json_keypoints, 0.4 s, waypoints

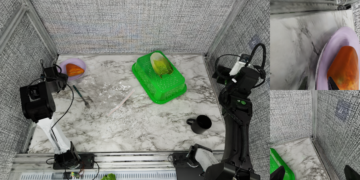R 341 -442 340, 89 -35 -28, -37 -93 0, 91. L 506 464 29, 69 16 -70, 71 -29 64, 30. Camera -106 13 894, 52 -2 -85, -2 -100 2
{"right": {"points": [233.9, -399.4, 373.8, 361.4, -390.1, 340.1, 320.8, -493.2, 340.5]}, "left": {"points": [423.2, 444.7, 112.8, 524.2, 456.5, 44.5, 488.6, 470.9, 12.6]}}

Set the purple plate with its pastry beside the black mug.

{"right": {"points": [233.7, -399.3, 373.6, 361.2, -389.7, 339.8, 320.5, -493.4, 340.2]}, "left": {"points": [422.8, 444.0, 111.9, 523.1, 455.5, 42.5, 487.5, 470.0, 11.1]}}
